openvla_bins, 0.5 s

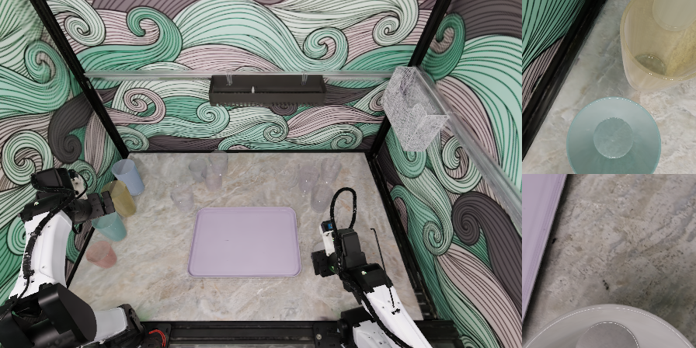R 199 253 824, -14 8 99, 97 -18 15, 75. L -508 109 793, -25 13 96, 90 -34 28, 96. Camera 877, -1 -65 -76

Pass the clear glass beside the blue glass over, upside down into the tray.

119 107 113 122 120 141 158 158 124 131 132 163 117 254
